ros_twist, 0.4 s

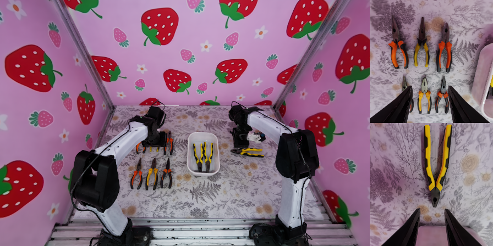R 397 -221 69, 3 -11 -99, -100 7 -3, 49. L 376 204 120, 26 0 -97, -1 -100 0, 65. Camera -49 63 797, 64 0 -77, -1 -100 -1

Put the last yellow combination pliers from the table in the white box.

right_twist: {linear: {x: -0.001, y: 0.000, z: 0.000}, angular: {x: 0.00, y: 0.00, z: 0.00}}
right_gripper: {position: 0.050}
left_twist: {linear: {x: 0.000, y: 0.000, z: 0.000}, angular: {x: 0.00, y: 0.00, z: 0.00}}
left_gripper: {position: 0.066}
